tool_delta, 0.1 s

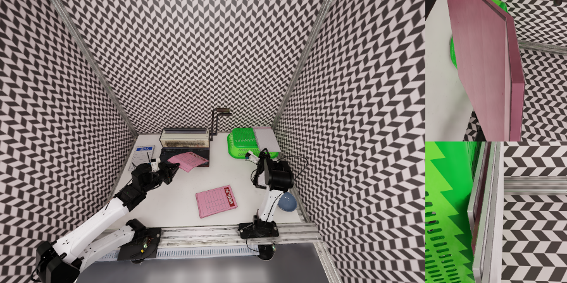R 344 765 569, 35 6 93, 1 -100 6, 35. L -180 628 382, 62 29 73, 13 -95 27, 2. Camera 883, 0 76 65, 100 0 0

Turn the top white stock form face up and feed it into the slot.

R501497498500500499501 L403498511503449516498
